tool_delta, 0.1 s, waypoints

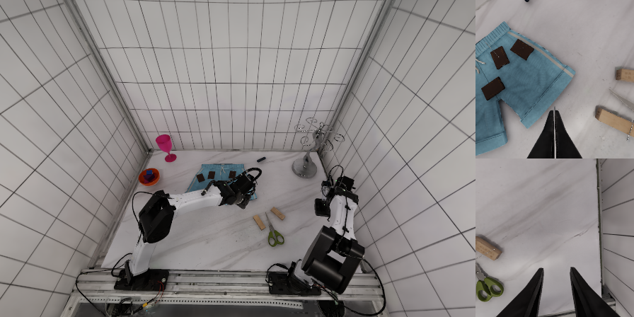R 374 767 377, 10 95 29, 99 -6 -15, 38. L 17 800 466, 24 85 48, 82 9 -57, 0. Camera 880, 0 74 67, 100 1 0

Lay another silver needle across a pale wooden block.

R500499500501500500501 L486572491483486524499
